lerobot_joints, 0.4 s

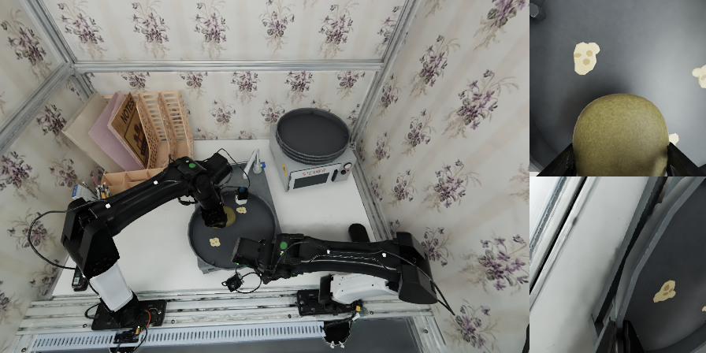R joints 73 68 48 -53 16 -50, 106 -84 111, 35 21 -91, 77 49 41, 5. L joints -44 103 90 -68 8 33, 249 32 143, 2 -20 -98, -98 -22 3, 68. Camera -151 -71 844, 62 -6 -78, -7 -100 2
{"right_j1.pos": 73.4, "right_j2.pos": 67.8, "right_j3.pos": 47.6, "right_j4.pos": -52.6, "right_j5.pos": 15.9, "right_j6.pos": -50.2, "right_grip.pos": 5, "left_j1.pos": -44.0, "left_j2.pos": 103.3, "left_j3.pos": 90.2, "left_j4.pos": -68.3, "left_j5.pos": 8.3, "left_j6.pos": 32.9, "left_grip.pos": 78}

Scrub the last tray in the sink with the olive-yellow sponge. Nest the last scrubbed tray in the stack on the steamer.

{"right_j1.pos": 73.4, "right_j2.pos": 67.8, "right_j3.pos": 47.6, "right_j4.pos": -52.6, "right_j5.pos": 15.9, "right_j6.pos": -50.2, "right_grip.pos": 0, "left_j1.pos": -44.9, "left_j2.pos": 101.1, "left_j3.pos": 83.1, "left_j4.pos": -59.6, "left_j5.pos": 10.4, "left_j6.pos": 34.2, "left_grip.pos": 31}
